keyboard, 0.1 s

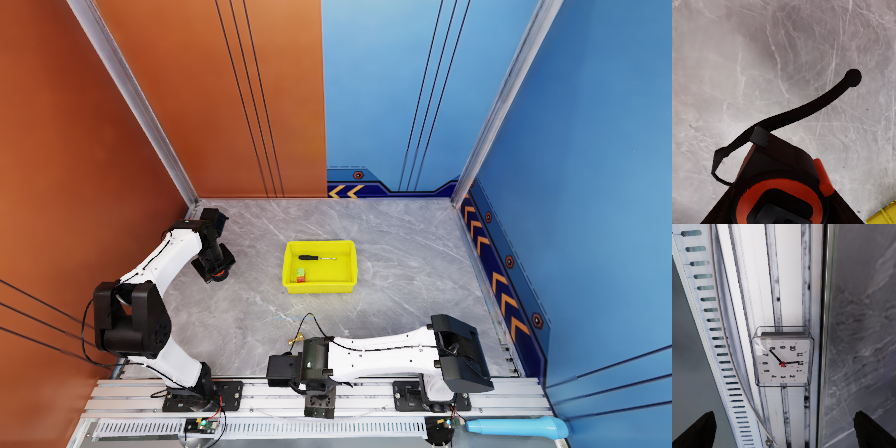R -31 783 131, 2 100 0, 6 0 100, 88. L -369 760 445, -15 98 11, 70 3 71, 54. Camera 878, 0 76 65, 100 0 0

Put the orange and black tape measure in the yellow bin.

L> d27 r2 w10 e4 x6
